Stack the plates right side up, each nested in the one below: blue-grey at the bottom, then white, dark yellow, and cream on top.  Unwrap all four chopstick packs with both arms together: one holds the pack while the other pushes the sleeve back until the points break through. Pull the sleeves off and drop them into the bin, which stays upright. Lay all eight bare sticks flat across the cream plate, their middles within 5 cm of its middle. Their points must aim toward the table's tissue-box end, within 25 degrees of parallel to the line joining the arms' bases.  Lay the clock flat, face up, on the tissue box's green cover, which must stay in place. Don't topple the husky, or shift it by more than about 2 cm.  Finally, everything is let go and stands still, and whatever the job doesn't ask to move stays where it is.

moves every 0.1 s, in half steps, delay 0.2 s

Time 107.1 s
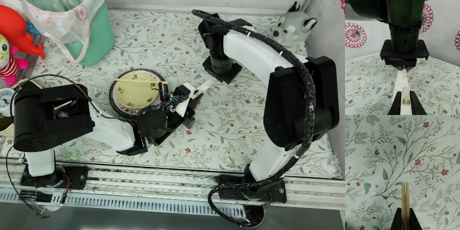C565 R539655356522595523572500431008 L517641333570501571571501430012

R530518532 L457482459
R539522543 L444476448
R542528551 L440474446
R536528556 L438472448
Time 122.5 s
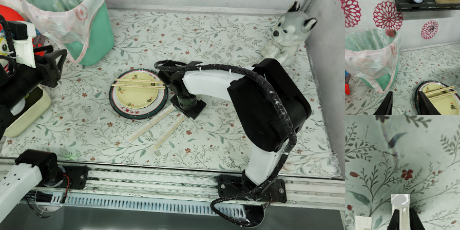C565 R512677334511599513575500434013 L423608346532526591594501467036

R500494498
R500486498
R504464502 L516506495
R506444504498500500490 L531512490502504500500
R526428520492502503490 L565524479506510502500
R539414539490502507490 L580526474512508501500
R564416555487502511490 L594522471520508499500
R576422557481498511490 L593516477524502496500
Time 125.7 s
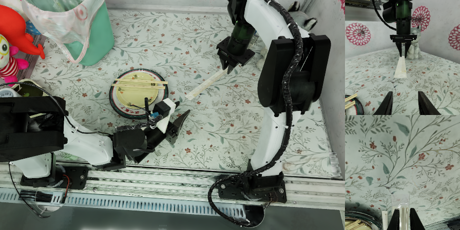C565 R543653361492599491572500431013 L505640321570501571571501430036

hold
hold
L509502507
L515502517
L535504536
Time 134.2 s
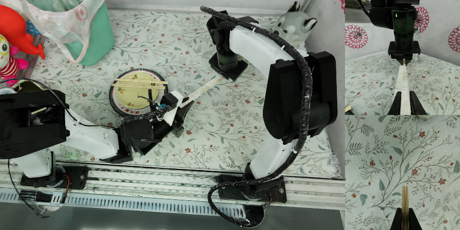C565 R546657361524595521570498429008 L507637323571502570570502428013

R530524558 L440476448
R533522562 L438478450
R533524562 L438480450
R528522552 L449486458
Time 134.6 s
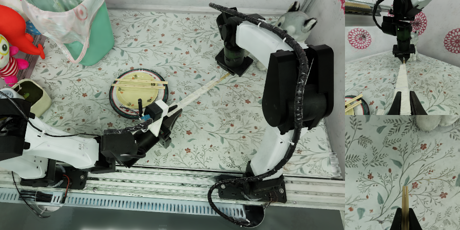C565 R552660367522595520571498430008 L499632314571501570570502429013

R521518545 L457492467
R502510532504494502493 L471498484
R487506521502490502493 L476504500498494504490
R444498504500466506493 L463480517498490506490
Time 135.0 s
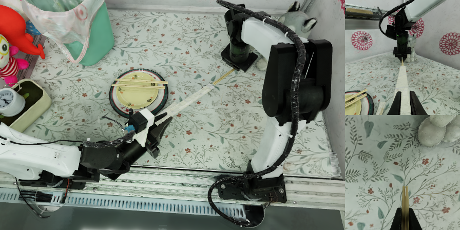C565 R556661372522595521571499430008 L493628307572499570570501428013

R407490493499444508493 L450456528499488508490
R358480480499418512493 L425418544501484510490
R331468468499402514493 L414402558501482514490
R323464465503394516493 L414406560499482520490
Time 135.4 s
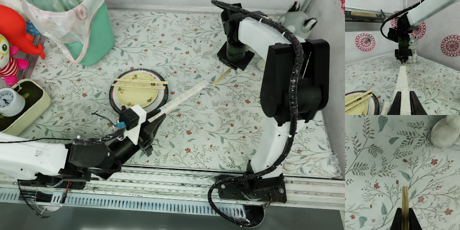C565 R547661371517596524584498446008 L487619310569498573573499431013

R325468463503390518493 L418424556498486526490
R327478460503388516493 L420442556494488534490
R327484460505386516493 L416446558493488537490
R323482463509386517493 L412444559490490533490
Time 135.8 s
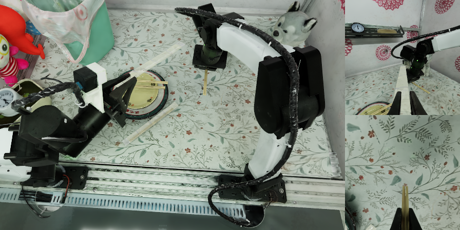C565 R520655366497596528600504497008 L471597321559497581581498441013

R317478467513386519493 L412444555488492529490
R315482471518386523493 L410452555486494527490
R313496469518384521493 L410454555486494525490
R321508465518388521493 L406460559483496521490
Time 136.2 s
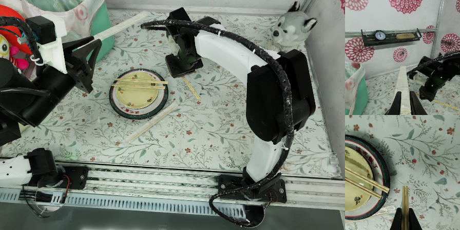C565 R495652359477594526586507550008 L452581334548502588588503452013

R327510464518392521493 L410466561483498519490
R341508467520400523493 L412476565481500513490
R349504469520408525493 L418482562483504509490
R374506471516422523493 L415490566484504503490
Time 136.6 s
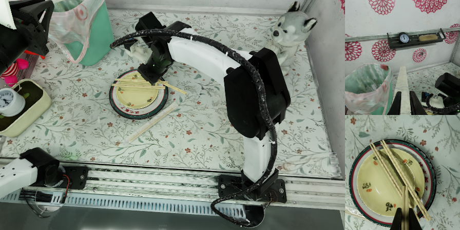C565 R470653354460590516549506587008 L431570347533510594594506467013

R392508474512432521493 L409490569486504501490
R422516480507450518493 L415496566492502499490
R443524484503464514493 L424498562496502496490
R461528485501478510493 L446506552496504498490
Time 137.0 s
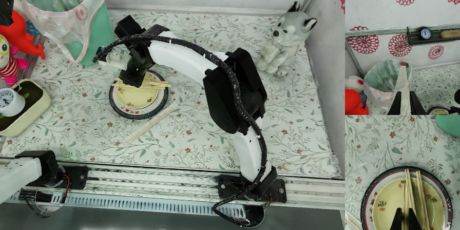C565 R455653352450586509518500598008 L410570361524520595597502476013

R467528488499484510493 L457490545502502500490
R471522488497488510493 L480486560496498504490
R475522488495490508493 L496494579486496507490
R481524485492492507493 L511504601473490510490
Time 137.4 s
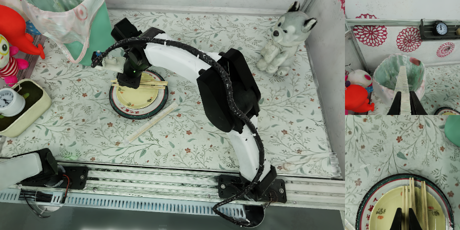C565 R452655352448585508511498599008 L401574370522526594597497478013

R483526483492492507493 L524522613461486513490
R483526483492492505493 L524532607455482513490
R483524483492492505493 L517540597451478514490
R485518487494494504493 L503542568457478511490
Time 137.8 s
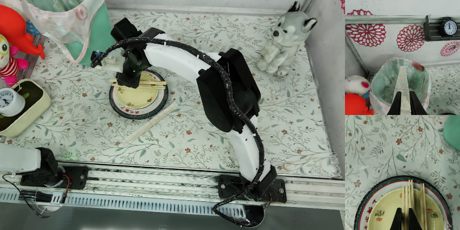C565 R452655352447585507511498599008 L406573389521540589598498478013

R487510491496496504493 L499542544463482509490
R494502494 L493540511470486506490
L494528496480490505490
L495522490488492503490
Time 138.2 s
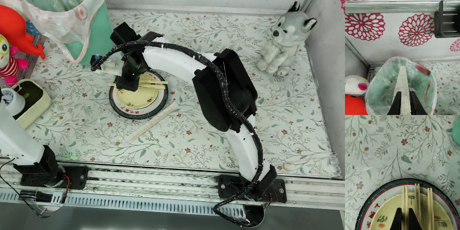C565 R450658350445584504508501600008 L408576401513554583599499485013

L500512494494496502490
L500506500
L502506500
L502504502
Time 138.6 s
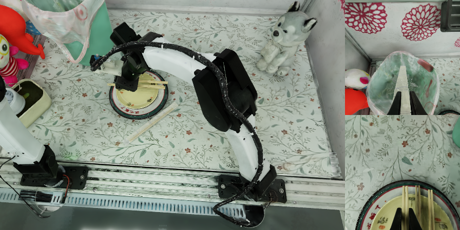C565 R450658350445583503508501600008 L407578399511558581599499487013

hold
hold
hold
hold
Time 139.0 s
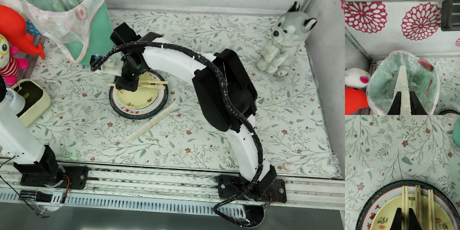C565 R450658350445583503508501600008 L407578399510558580599500488013

hold
hold
R502508502 L500502502500500500524
R502514500 L500502502500500500524
R500528502 L500500502500500500519
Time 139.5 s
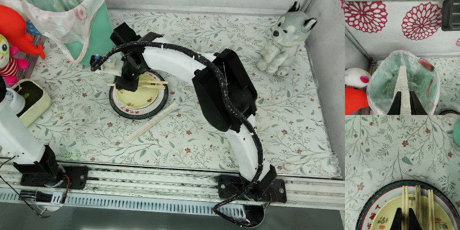C565 R450658350445584503508501600008 L407578399510559580599500488016

R498536504
R494538506
R494538506
R494528506 L499492486
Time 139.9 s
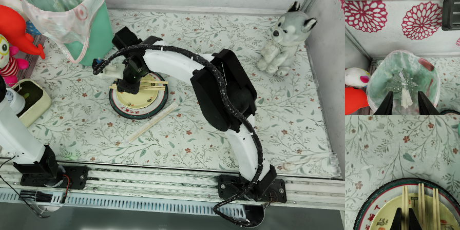C565 R451663349446584502508502600008 L407578399510559580599500488036

R492518507 L500488470
R492508507 L504492442504502500500
R494504506 L508492413508504497500
R496504506 L517496397520508497500
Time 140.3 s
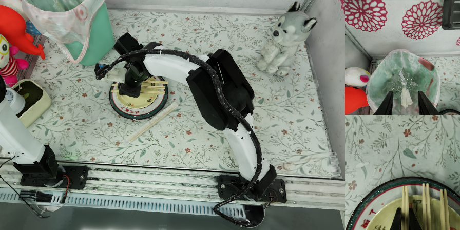C565 R450666349446584503507502600008 L407581398510561578599499488036

R498504504 L527494400534510496500
R498504504 L533510407538514495500
R498504504 L540516421540516495500
R498504504500500500514 L537516431540516495500
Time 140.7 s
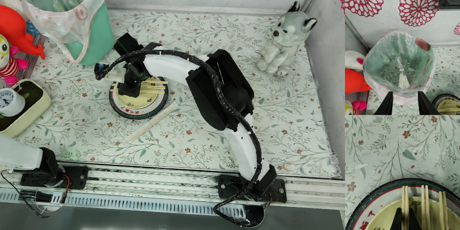C565 R450666349445584503507501600008 L410590378513559580599499485036

R500502502500500500510 L537516433540516493500
R500500502500500500507 L537516431540516493500
R498496502 L539518425540516493500
R498486504502500502500 L539520425537516491500
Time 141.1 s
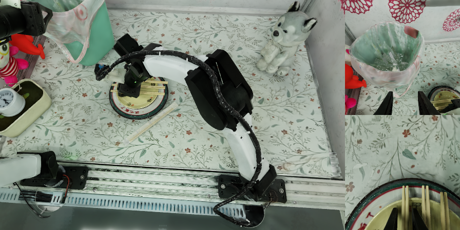C565 R450667349446584503507501600017 L415600365519549585598499479036

R498476502504500504500 L535518427535516491500
R498452504509500507500 L530512442529512492500
R496430504511500511500 L527508452526510494500
R496408504515500513500 L520502466520508495500
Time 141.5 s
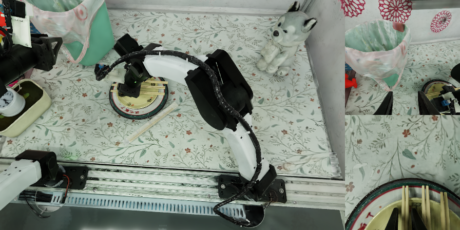C565 R450667350445584503507501600017 L420608351527536589596500471036

R496390504517500517500 L510500475516504495500
R498402500515498515500 L503494490512502497500
R502424496511498509500 L502492496508500497500
R510452471508488497500 L500488500508500499500
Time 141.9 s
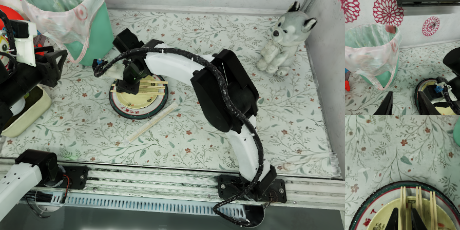C565 R449658350441581508508496600017 L423610346531529590594500467036

R518466449507478485500 L500488500508500499500
R530472410510460471500 L500490498506500500500
R538474383511446463500 L500492498
R545484368513436457507 L500492498
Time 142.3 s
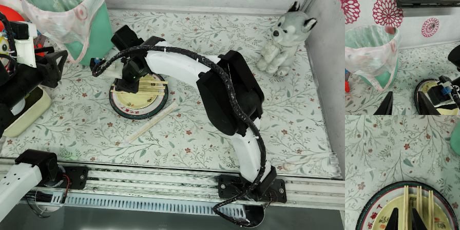C565 R450657345446584504499494600017 L423609346532528591594500467036

R552498366513430453507 L500494500
R557514378511432455508
R560524389509434457505
R559528407507444463500
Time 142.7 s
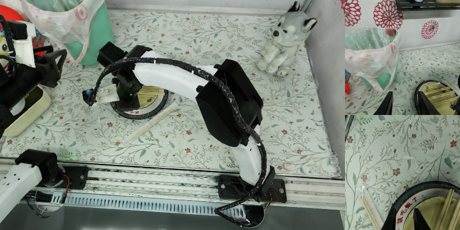C565 R453659324465593494465493593025 L423608346532526591594500467036

R556528422506450468500
R544526447504464476500
R536522467503476482500
R527528484501488488500
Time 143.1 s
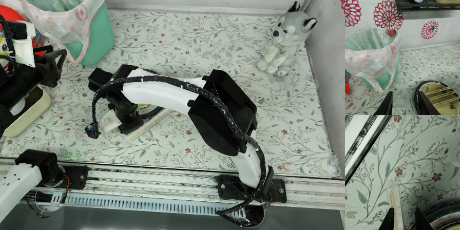C565 R458666311482598490441497581027 L423608346532526591594500467036

R525538490499494490500
R518538493497496492500
R512532495498496494500
R510520495
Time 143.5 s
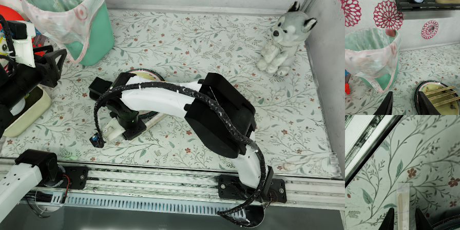C565 R460670310486599490437499578027 L423608346532526591594500467036

R510510495
R512504493
R512502493
R514502493
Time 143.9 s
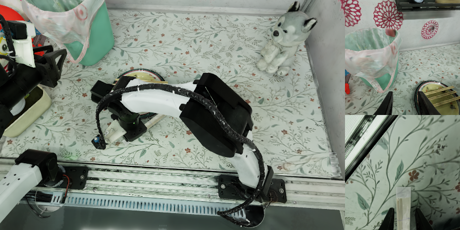C565 R460672310486598490437498578027 L423608346532526591594500467036

R514502493
R514502493
R514502493
R512502493
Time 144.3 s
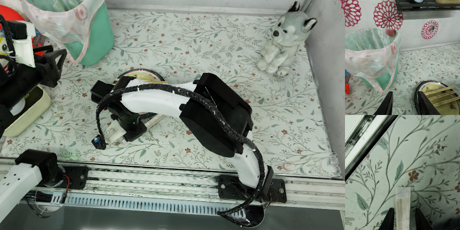C565 R460673310486598490436499577027 L423608346532526591594500467036

R508500495
R502498498
hold
hold
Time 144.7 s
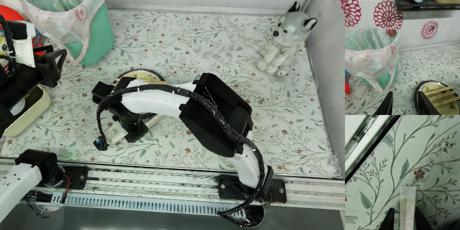C565 R462673309488599489436501577027 L423608346532526591594500467036

R498496500
R498496500
R498496500
R498496500
R498496502
R498498502
R498498502
R498498500
R498502500
R498508500
R496516500
R496522500
R496528500
R498530500
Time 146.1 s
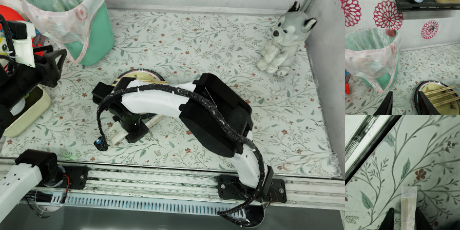C565 R462674309488599489436501577027 L423608346532526591594500467036

R498528500
R498526500
R498522500
R498520500
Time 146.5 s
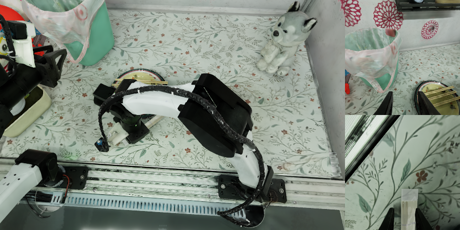C565 R462675309487599489436500577027 L423608346532526591594500467036

R500518500
R500518500
R502516500
R500510500
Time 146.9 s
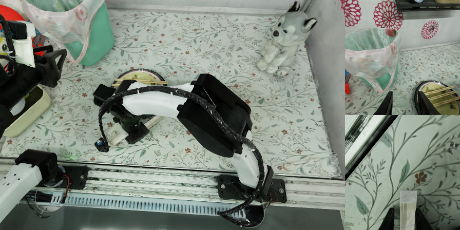C565 R461676309487599489436500577027 L423608346532526591594500467036

R500504500
R500504500
R500504500
R500504500500500500472
R500504500500500500472
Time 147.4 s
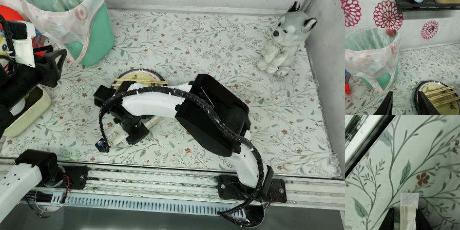C565 R461677309488599489436501577027 L423608346532526591594500467036

R500506500500500500488
R502504500500500500488
R502504500500500500488
R504500498
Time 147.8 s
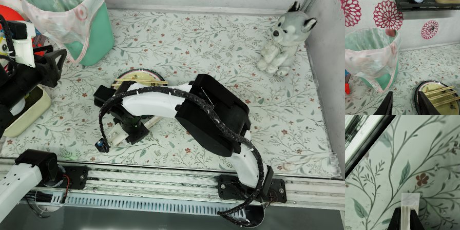C565 R461677309487599489436500577013 L423608346532526591594500467036

R508494493
R513480489
R515464483
R525446488498510498490
R532426496498518496490
R547410519498544496490
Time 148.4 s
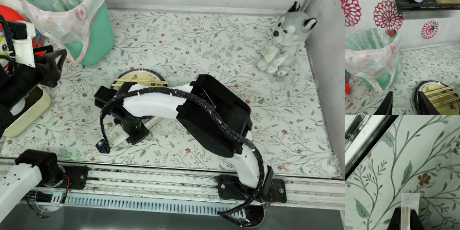C565 R463677307488599489436501577013 L423608346532526591594500467036

R561402538498564496490
R576406555496584494490
R589416560493596490490
R590428554491596489490
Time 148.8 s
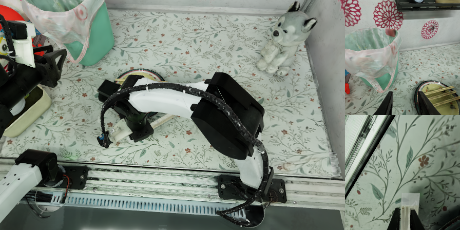C565 R469667311488599490456503590013 L423608346532526591594500467036

R588434548491596489490
R588436548491596489490
R590434550491598491490
R592436551493600490490
